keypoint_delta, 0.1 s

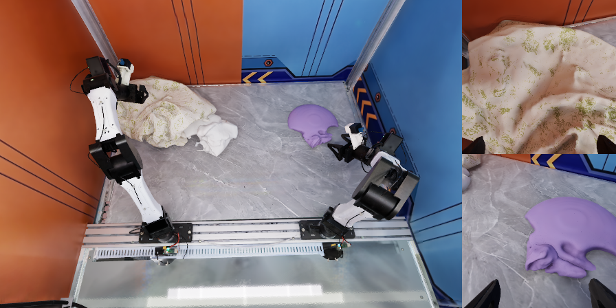R 415 841 518, -52 43 74, 83 2 56, 75. L -394 716 674, 14 76 63, 98 -2 -19, 93. Camera 955, -2 88 48, 100 2 0

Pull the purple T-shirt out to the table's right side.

done
